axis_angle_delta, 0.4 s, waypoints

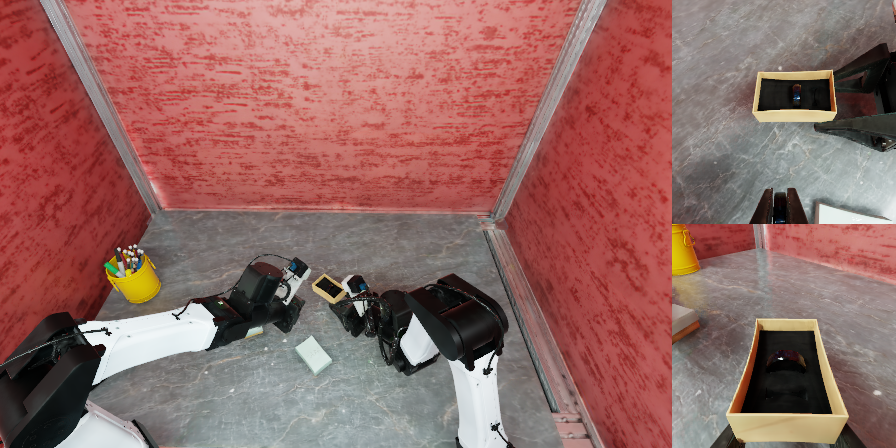R 367 -51 54, 62 74 -26, 77 -64 -2, 45. L 323 46 113, 58 -45 -68, -62 -78 -1, 7. Camera -117 -52 815, 71 1 -71, 2 -100 0

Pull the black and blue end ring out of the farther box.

right position: -2.5 1.3 -1.7; rotation: -0.83 0.54 -0.15 6.9; gripper: 4.1
left position: -0.6 1.1 -4.3; rotation: -0.68 -0.73 -0.04 2.8; gripper: 0.4
